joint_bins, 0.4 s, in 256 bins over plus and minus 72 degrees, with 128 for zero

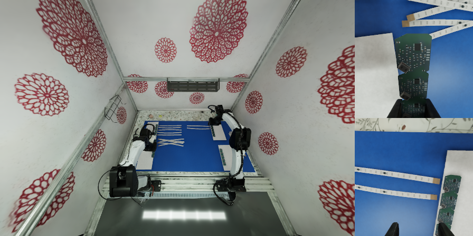R joints 3 131 117 -63 -11 2, 501 -248 90, 25 20 -95, 6 -98 -19, 40. L joints 2 77 50 -53 10 5, 251 281 85, 21 -17 -96, -10 -98 16, 23. Camera -94 83 881, 65 0 -76, 0 -100 0

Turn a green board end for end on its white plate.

127 141 149 113 134 129 112 126 133 123 134 122 125 48
